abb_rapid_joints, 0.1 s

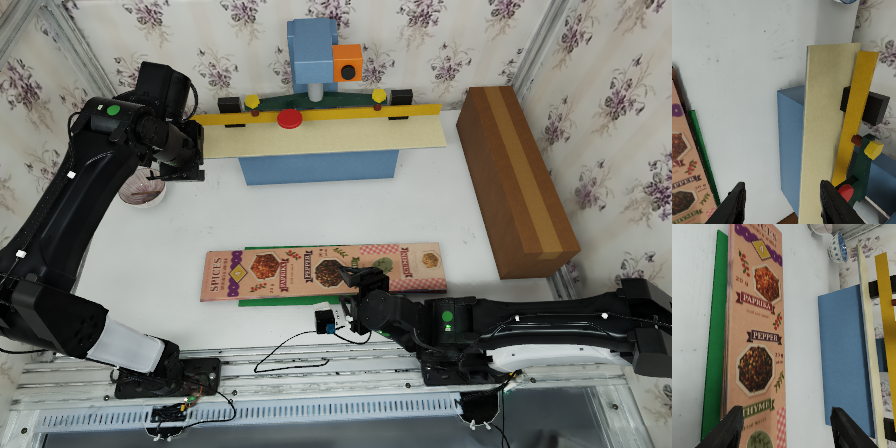R joints 79 53 23 -8 33 -42, 136 -53 142, 67 55 -50, 61 -3 79, 58. L joints -17 88 95 -68 -7 -105, 348 220 276, 50 -1 -87, 87 0 50, 48. Camera -145 -25 840, 52 -2 -86, -4 -100 0
T_ROB_R: MoveAbsJ [78.9,52.9,22.9,-7.9,33.4,-41.8], vmax, fine, tool0;
T_ROB_R: g_MoveTo 57.9;
T_ROB_L: MoveAbsJ [-17.1,87.7,94.5,-68.2,-7.2,-104.8], vmax, fine, tool0;
T_ROB_L: g_MoveTo 48.2;

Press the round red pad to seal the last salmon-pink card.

T_ROB_R: MoveAbsJ [78.9,52.9,23.1,-8.7,33.8,-42.6], vmax, fine, tool0;
T_ROB_R: g_MoveTo 58.7;
T_ROB_L: g_MoveTo 48.5;
